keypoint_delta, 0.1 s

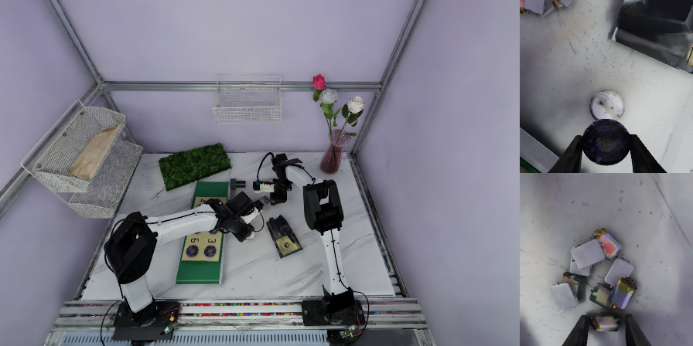R 61 883 570, -29 96 1, 8 1 100, 33. L -55 828 396, 25 94 23, 66 1 -75, 42. Camera 897, 0 77 63, 100 0 0

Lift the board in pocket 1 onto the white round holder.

L512523510494500504502500494
